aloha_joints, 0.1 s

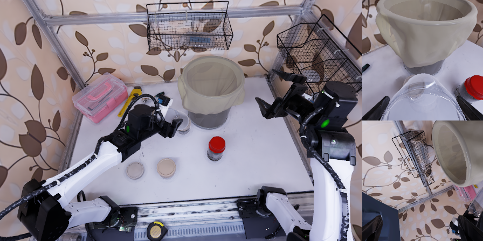R joints -12 50 74 -36 -36 108, 272 -263 432, 90 41 -17, -31 32 -89, 92. L joints -39 72 53 -7 5 0, 312 40 249, 65 -63 -43, -68 -73 4, 79. Camera -129 20 871, 56 -2 -83, -6 -100 -2
[-0.675, 1.254, 0.927, -0.126, 0.083, -0.003, 0.85, -0.207, 0.872, 1.283, -0.621, -0.622, 1.882, 0.99]

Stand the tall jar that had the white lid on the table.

[-0.559, 1.401, 1.106, -0.498, 0.042, -0.001, 0.41, -0.254, 0.889, 1.338, -0.658, -0.604, 1.877, 1.00]
